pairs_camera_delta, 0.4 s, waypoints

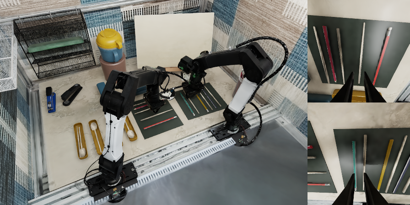R 194 -35 1120, -8 62 78, 93 -23 28, 22. L 4 37 1050, 5 64 77, 46 67 -58, 22. Camera 851, 0 -67 -74

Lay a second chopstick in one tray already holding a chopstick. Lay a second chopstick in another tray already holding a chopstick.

R: position x=+9 y=+8 z=+10 rotation rx=+1.7 ry=-0.1 rz=-0.8 grip=+1 | L: position x=+14 y=+6 z=+15 rotation rx=+1.1 ry=+2.7 rz=+1.3 grip=+1
